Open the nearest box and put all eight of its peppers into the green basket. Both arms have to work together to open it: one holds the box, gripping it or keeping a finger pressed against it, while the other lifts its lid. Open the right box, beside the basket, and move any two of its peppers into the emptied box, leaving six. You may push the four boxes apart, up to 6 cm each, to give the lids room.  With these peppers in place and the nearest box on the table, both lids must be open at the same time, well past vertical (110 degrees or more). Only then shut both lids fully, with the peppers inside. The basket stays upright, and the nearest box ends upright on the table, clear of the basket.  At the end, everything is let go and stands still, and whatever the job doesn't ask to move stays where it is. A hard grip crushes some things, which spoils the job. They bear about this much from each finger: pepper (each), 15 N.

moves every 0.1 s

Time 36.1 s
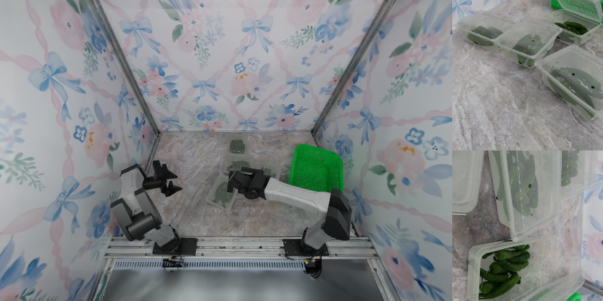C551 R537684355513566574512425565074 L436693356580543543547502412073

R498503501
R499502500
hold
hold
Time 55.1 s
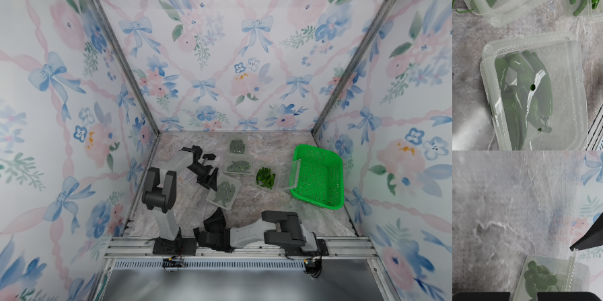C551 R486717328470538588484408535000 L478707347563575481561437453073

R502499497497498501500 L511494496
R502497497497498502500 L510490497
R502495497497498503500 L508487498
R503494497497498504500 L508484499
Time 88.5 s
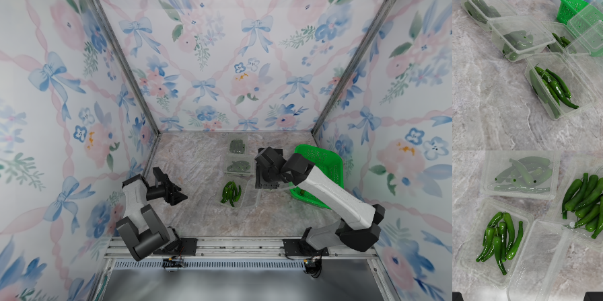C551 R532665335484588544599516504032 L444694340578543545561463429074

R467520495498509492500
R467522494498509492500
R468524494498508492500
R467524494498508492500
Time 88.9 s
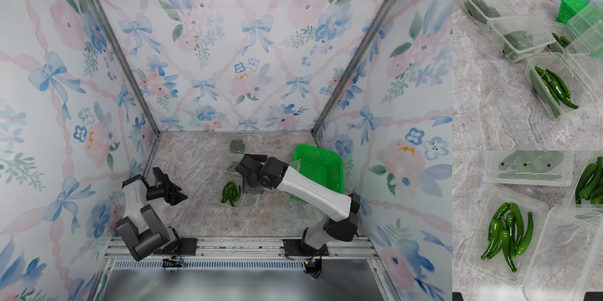C551 R521672332492591541600509499032 L444694340578543545561463429074

R467525494499507492500
R468523494499507492500
R478517496500506494500
R482515497500505494500
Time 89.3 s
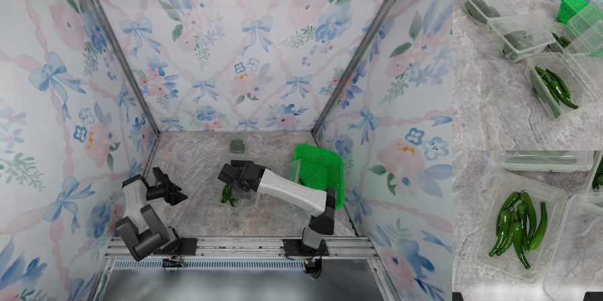C551 R511679330498592539600504496032 L444694340578543545561463429074

R485513498500505495500
R483513498500504495500
R484514497500503494500
R490512497500503494500
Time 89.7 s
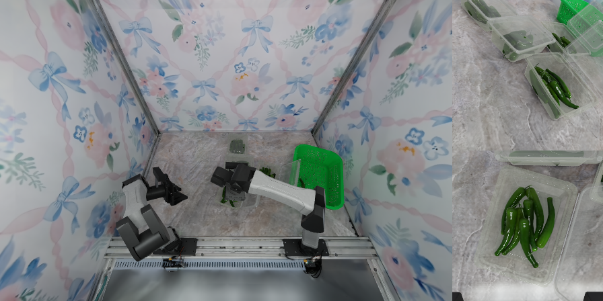C551 R506682329501593538600502494032 L444694340578543545561463429074

R493510498501502495500
R495508498501502495500
R494508499501502495500
R492509499501502495500
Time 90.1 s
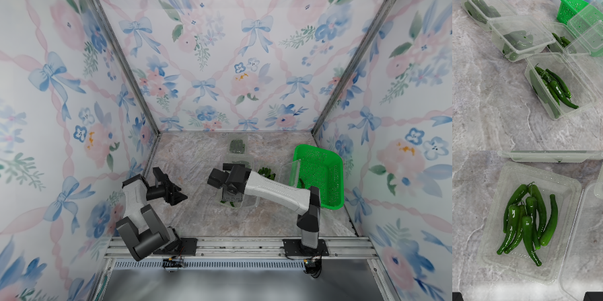C551 R504683328502593537600500493032 L444694340578543545561463429074

R492511498501502495500
R493511498500502495500
R495509499501501496500
R497507500501501496500
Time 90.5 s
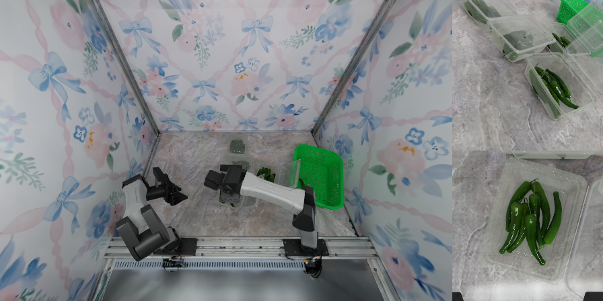C551 R502685328504593537600499492032 L444694340578543545561463429074

R499506500501501496500
R499506500501501496500
R499506500501501497500
R499506500501501497500
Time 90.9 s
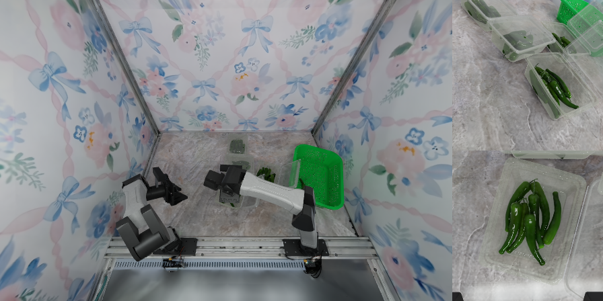C551 R502685328505593537600498492032 L444694340578543545561463429074

R499506500501501497500
R499504500
hold
hold
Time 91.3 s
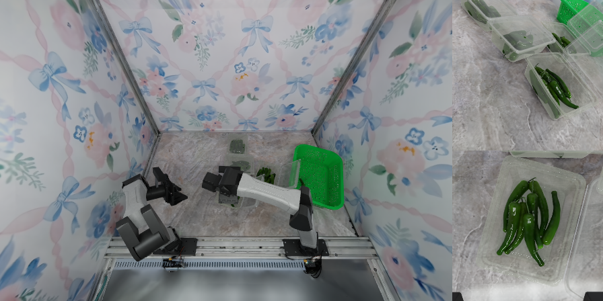C551 R502687328507592538600496491032 L444694340578543545561463429074

R501498501
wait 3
R501506508498500500500
R502514516497500500500
R502524524495500500500
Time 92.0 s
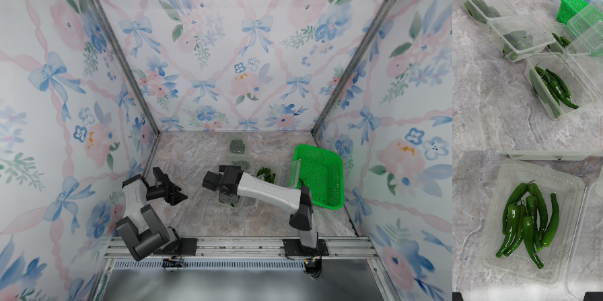C551 R502687330508592538599496490032 L444694340578543545561463429074

R502533530494500500500
R500531521494499500500
R497529517494498500500
R496524513495497501500
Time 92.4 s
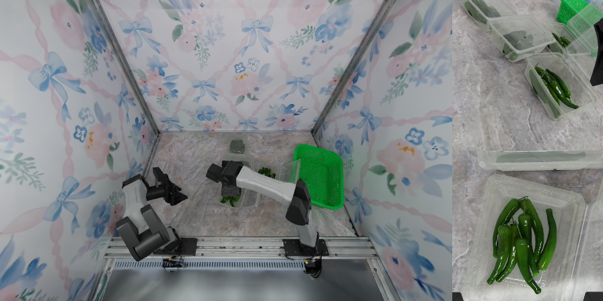C551 R504694338510594534599494488032 L444694340578543545561463429074

R496523513495497502500
R497521511495497501500
R499520511495498501500
R499519509496498500500
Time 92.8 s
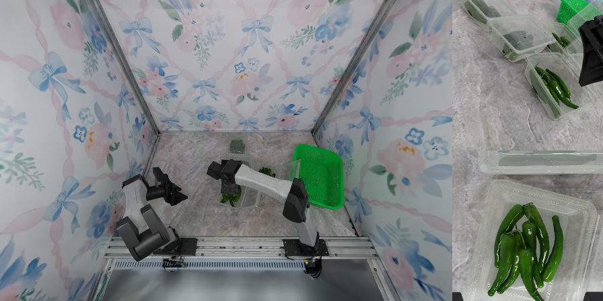C551 R504698342509594532599494489032 L444694340578543545561463429074

R498517506496498501500
R499516505496498501500
R500516505496498500500
R501516506496499500500
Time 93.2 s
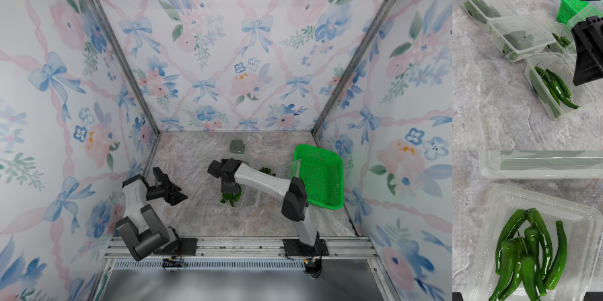C551 R504700344508595531599495489032 L444694340578543545561463429074

R501516505496499500500
R500513503496499500500
R499511501497498500500
R499510499497498500500
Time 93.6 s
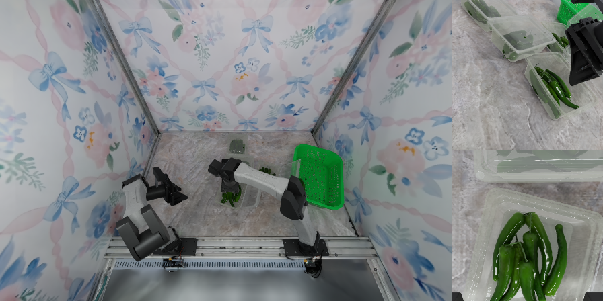C551 R504702345509595530599494489032 L444694340578543545561463429074

R499508499497498501500
R499508499497498501500
R499508499
R500507499
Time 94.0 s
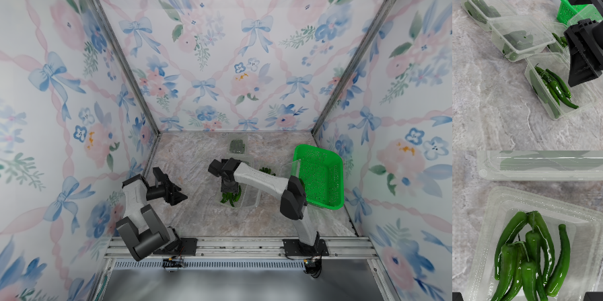C551 R503703345508595529599495490032 L444694340578543545561463429074

R501506499
R500504500
R500502500
hold
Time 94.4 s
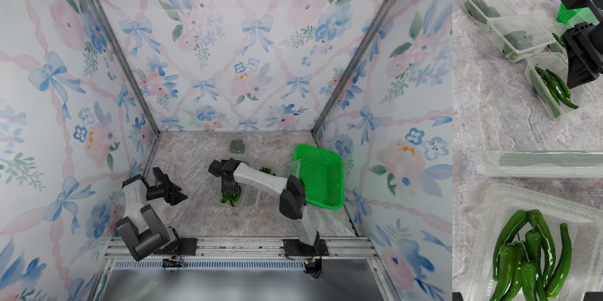C551 R503705345508596527599494491032 L444694340578543545561463429074

hold
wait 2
R501507503
R501514505
R501520506
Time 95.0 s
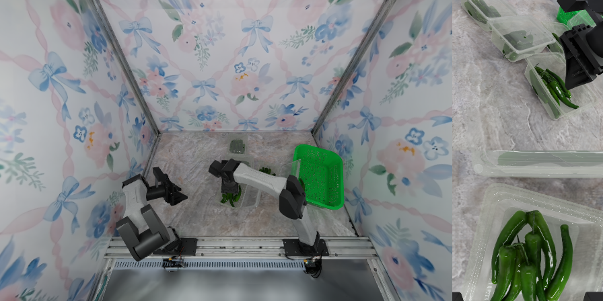C551 R504707346508596527599494491032 L444694340578543545561463429074

R501521507
R499519507
R498516506
R497515506
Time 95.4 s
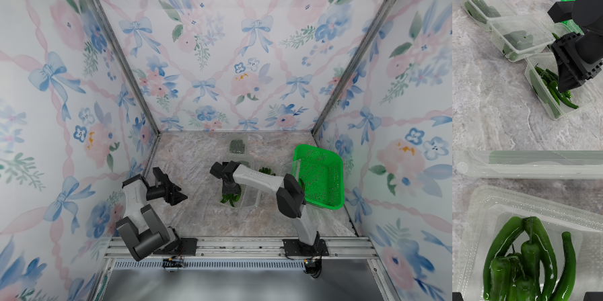C551 R505713347509596527599494491032 L444694340578543545561463429074

R497514506
R498511504
R499507502
R499503501501500500495
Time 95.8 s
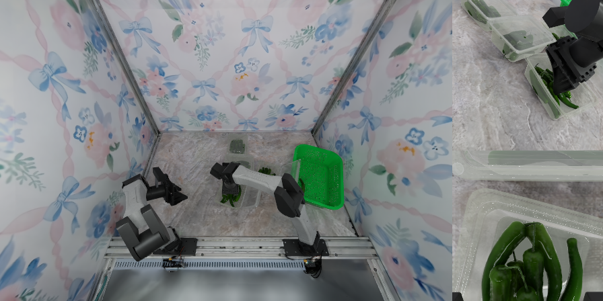C551 R504716348508596527599494491032 L444694340578543545561463429074

R499501500501500500495
R499500500500500500495
R500500500500500500495
R500500500500500500495
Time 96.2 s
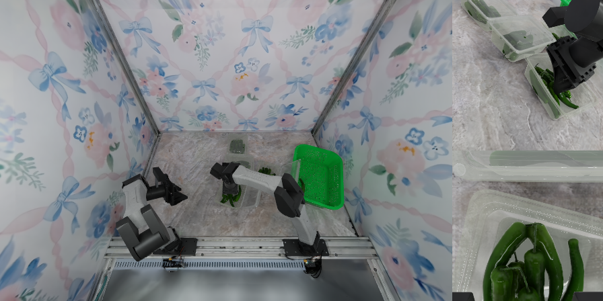C551 R504716348508596527599494491019 L444694340578543545561463429074

R500500500500500500495
R500500500500500500495
R500500500500500500495
R500493500500500500495
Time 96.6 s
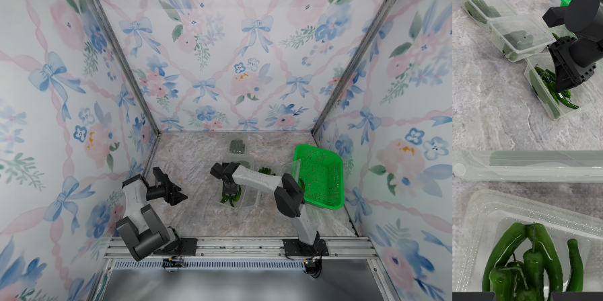C551 R504716348508596527599494491011 L444694340578543545561463429074

R500487500
R500478501500500500495
R499471503
R499465506
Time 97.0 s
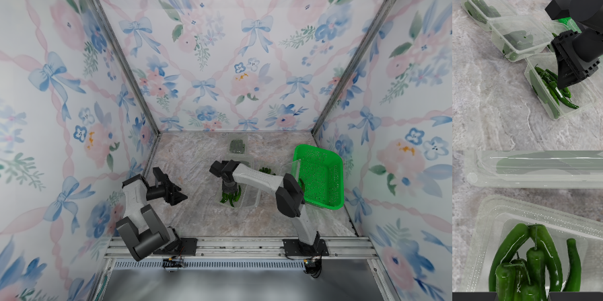C551 R503712349507596528599495491008 L444694340578543545561463429074

R502464507
R505468506
R508472504498500497500
R510483500497500496500
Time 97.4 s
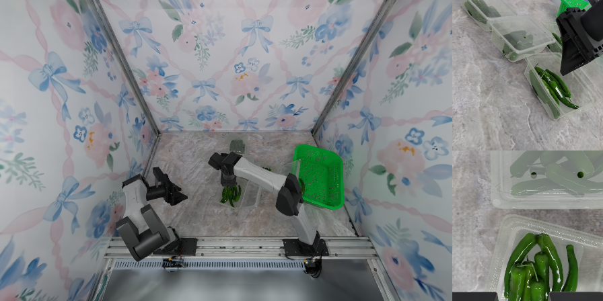C551 R501701353505595530599498490008 L444694340578543545561463429074

R510491497497500496500
R509497495497500496500
R506499496498500497500
R504497498
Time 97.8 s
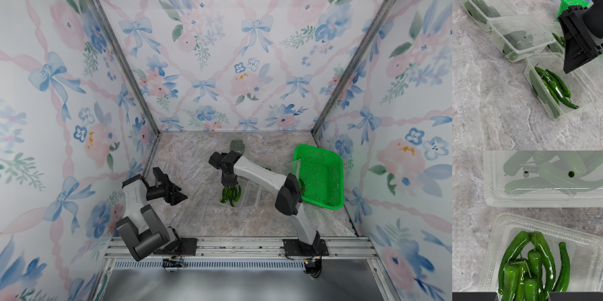C551 R503700352508596528599495490008 L444694340578543545561463429074

R502496499
R502496499
R501497500
hold
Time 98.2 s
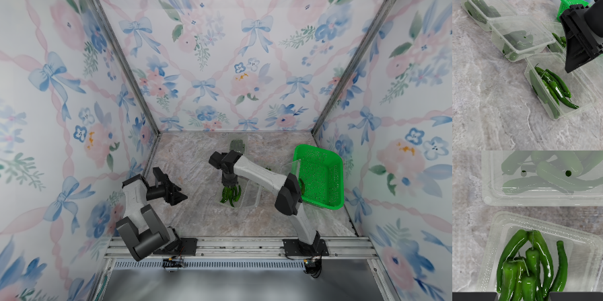C551 R504699352508596528599494490008 L444694340578543545561463429074

hold
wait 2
R503492506503501502500
R507486512507502503500
R512475520511503506500
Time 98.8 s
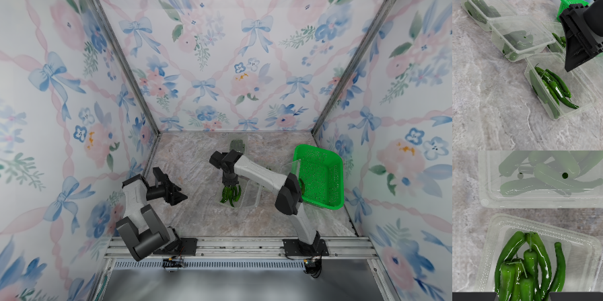C551 R505699353509596528599494489008 L444694340578543545561463429074

R516465526516504508500
R517455530519505510500
R515452533522505511500
R514454533522505511500
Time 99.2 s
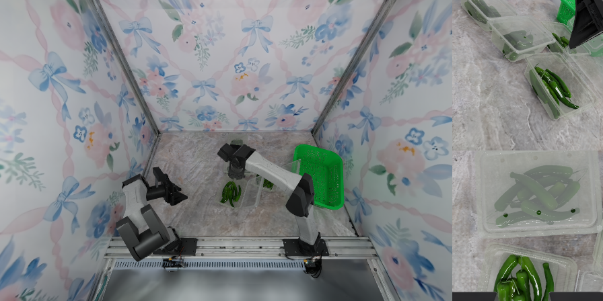C551 R511688361503591541599504484008 L444694340578543545561463429074

R515459532521505510500
R516461532520505509500
R517460532521505509500
R519459531521505509500
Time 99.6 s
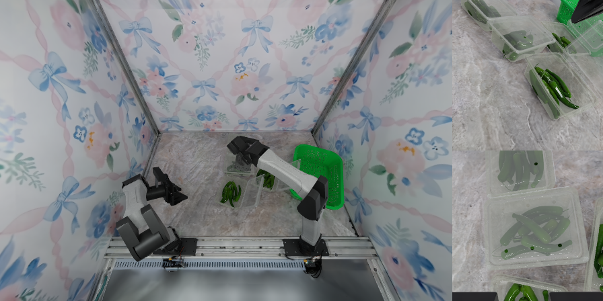C551 R517678369499583556597514481008 L444694340578543545561463429074

R520458529522505510500
R523458528523506510500
R525458527523506511500
R528459525523506511500
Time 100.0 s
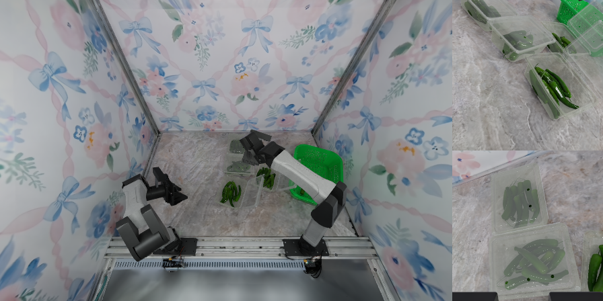C551 R526668376496572570594526479008 L444694340578543545561463429074

R530460524524506511500
R533463520515501505500
R534464517506497500500
R534468513499493496500
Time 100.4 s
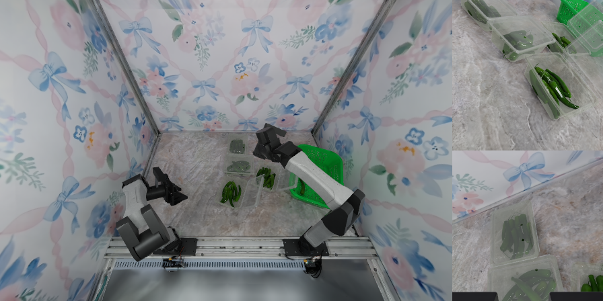C551 R538658383497562578592532479008 L444694340578543545561463429074

R535473506494491493500
R536488497489489490500
R537501491485488488500
R539508486483488488500
